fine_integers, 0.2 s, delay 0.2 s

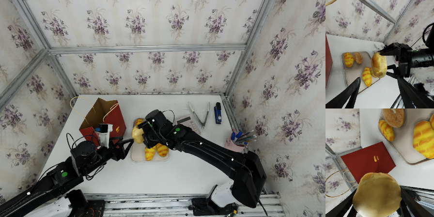R 266 26 228, 45 63 -63, -58 -34 -74, 71. L 214 86 260, 72 -64 -26, -49 -73 47, 74. Camera -136 -67 862, 66 -1 -75, -2 -100 0
26650,2574,22781,-20388,9839,-1796,7129,21433,8590,25966,20398,-2229,12764,7423

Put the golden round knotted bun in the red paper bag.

26688,2782,24245,-19898,9716,-1911,5646,21461,8588,26021,20353,-2169,12706,7414
